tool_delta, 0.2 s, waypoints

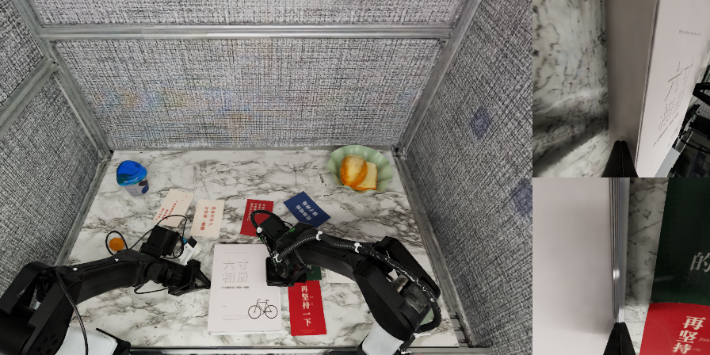R 35 853 326, -14 99 -2, 99 14 3, 0. L -168 856 322, 69 72 2, 72 -69 4, 0. Camera 888, 0 77 64, 100 0 0

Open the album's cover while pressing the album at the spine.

R502495491507501500500
